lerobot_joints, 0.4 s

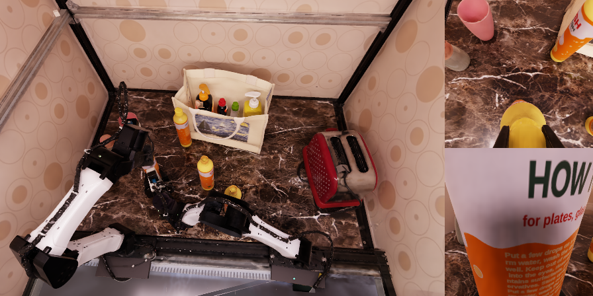R joints 80 148 88 60 47 0, 273 251 82, 88 47 -1, 47 -88 -1, 46. L joints -24 63 66 -59 -19 -26, 272 250 234, 60 9 -80, 16 -99 0, 30. Camera -119 -42 977, 50 3 -87, 6 -100 0
{"right_j1.pos": 80.2, "right_j2.pos": 147.8, "right_j3.pos": 87.8, "right_j4.pos": 60.4, "right_j5.pos": 47.3, "right_j6.pos": -0.1, "right_grip.pos": 49, "left_j1.pos": -23.9, "left_j2.pos": 63.2, "left_j3.pos": 65.5, "left_j4.pos": -59.1, "left_j5.pos": -18.8, "left_j6.pos": -26.2, "left_grip.pos": 32}

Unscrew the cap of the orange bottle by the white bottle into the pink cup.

{"right_j1.pos": 80.1, "right_j2.pos": 148.0, "right_j3.pos": 88.2, "right_j4.pos": 60.3, "right_j5.pos": 47.9, "right_j6.pos": -0.2, "right_grip.pos": 0, "left_j1.pos": -33.2, "left_j2.pos": 79.0, "left_j3.pos": 78.9, "left_j4.pos": -78.7, "left_j5.pos": -37.3, "left_j6.pos": -70.1, "left_grip.pos": 0}
